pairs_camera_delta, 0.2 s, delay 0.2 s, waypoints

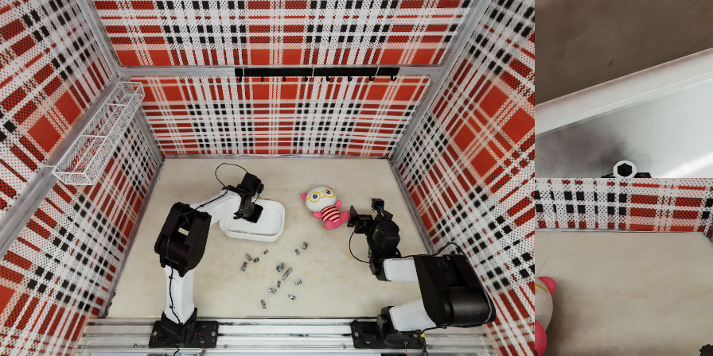R 360 115 906, 7 -61 79, 100 2 -7, 87. L -61 151 988, 15 39 91, 90 33 -29, 11. Camera 886, 0 -64 -77

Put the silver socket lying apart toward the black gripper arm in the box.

R: position x=+0 y=+0 z=+0 | L: position x=-1 y=+1 z=+0 rotation rx=+0.2 ry=+0.1 rz=+0.1 grip=+13
